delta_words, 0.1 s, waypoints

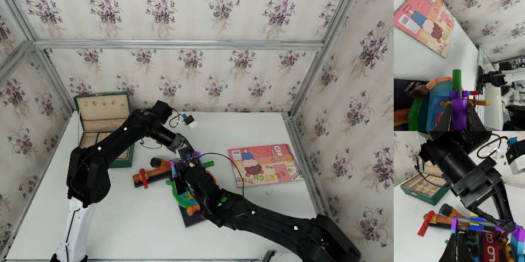R -50 666 410, -49 35 80, 87 7 50, 0. L -6 692 484, 84 46 -27, 22 -76 -61, 17. Camera 867, 1 76 65, 100 -2 0

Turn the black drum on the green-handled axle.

R right 8 down 12 near 14 tipnear 2 tipright 1 L right 0 tipaway 0 close 17
